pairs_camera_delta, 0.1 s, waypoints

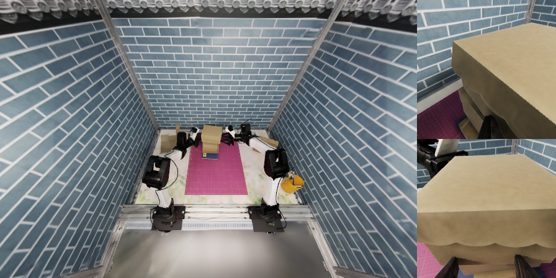R 109 -5 902, -95 4 31, 18 -73 66, 55. L -57 -17 913, 71 -38 59, 69 53 -49, 2. Camera 884, 1 -64 -76

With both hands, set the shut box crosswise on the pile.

R: position x=-7 y=-18 z=+12 rotation rx=+3.3 ry=-2.1 rz=-0.3 grip=+1 | L: position x=-2 y=-25 z=+11 rotation rx=+4.4 ry=-0.3 rz=-2.0 grip=-1
